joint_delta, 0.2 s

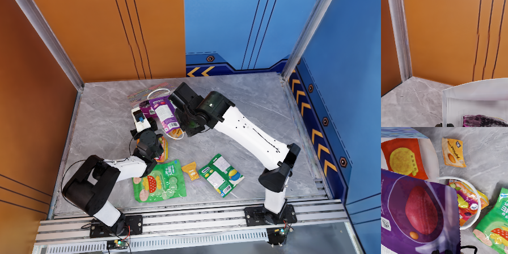R joints 51 108 122 -76 7 112, 293 21 281, 40 28 -87, -78 -39 -48, 3. L joints -36 94 35 64 -60 4, 385 207 217, 90 43 5, 43 -90 0, 3. Camera -125 19 954, 51 -3 -86, -7 -100 -1

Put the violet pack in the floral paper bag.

R494545506502493489498 L500500500500500500497
